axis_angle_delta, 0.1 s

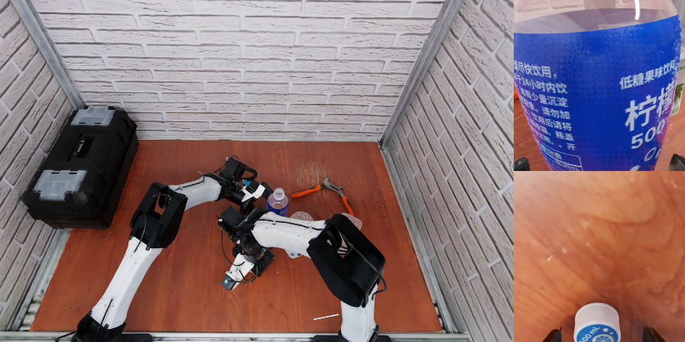R 220 -49 27, 2 1 -100, 63 78 2, 53. L 367 -108 76, -46 -89 -8, -88 46 -6, 92. Camera -113 -48 891, 62 -1 -78, 0 -100 2

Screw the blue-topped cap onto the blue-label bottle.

right position: -0.3 -0.3 -1.0; rotation: -0.82 0.53 -0.22 0.5; gripper: 5.2
left position: -0.7 -0.9 -1.4; rotation: 0.46 0.75 -0.48 2.9; gripper: 9.2
